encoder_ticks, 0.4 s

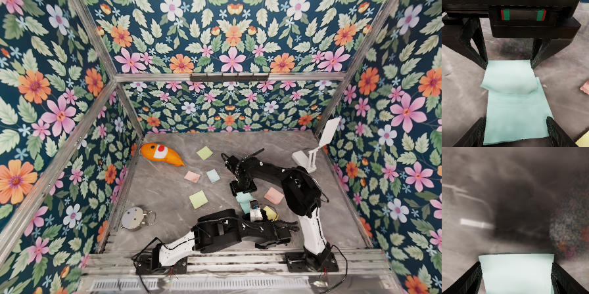R joints 41 123 91 -59 1 28, 303 -47 15, -1 -2 -100, 23 -97 1, 74. L joints -81 135 89 -47 -62 -97, 214 -78 14, 87 17 -46, 21 -98 4, 67. Camera -122 62 893, 64 0 -77, -1 -100 -1
2509,3447,3081,1376,2056,2367,74,1130,3586,3059,1511,1342,949,67

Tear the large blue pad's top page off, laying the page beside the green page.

2500,3449,3186,1287,2057,2354,70,1130,3570,3057,1481,1345,951,66
